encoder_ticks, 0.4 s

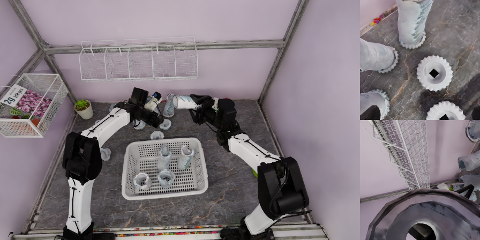R joints 15 92 60 26 -25 100, 461 -112 296, 77 63 -8, -20 11 -97, 56. L joints -22 125 108 -34 7 14, 525 66 140, 52 -35 -78, -61 -79 -5, 88. Camera -116 -50 876, 64 -1 -77, -3 -100 -1
2216,3092,2736,2349,1763,3187,56,1793,3475,3281,1657,2126,2203,88

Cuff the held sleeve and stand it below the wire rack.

2216,3092,2736,2349,1763,3187,15,1774,3609,3422,1548,2111,2175,89
